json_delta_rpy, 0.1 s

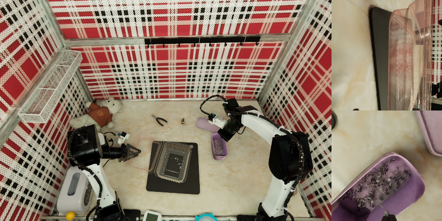R 379 -186 103, 16 13 -98, 74 -67 3, 0. L 295 261 49, 21 -90 -39, -9 -41 91, 47. Camera -148 64 899, 66 5 -75, 5 -100 -3

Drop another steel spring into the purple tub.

{"right": {"position": {"x": 0.0, "y": -0.2, "z": -3.0}, "rotation": {"roll": 0.1, "pitch": 0.0, "yaw": 0.5}}, "left": {"grip": 0.51}}
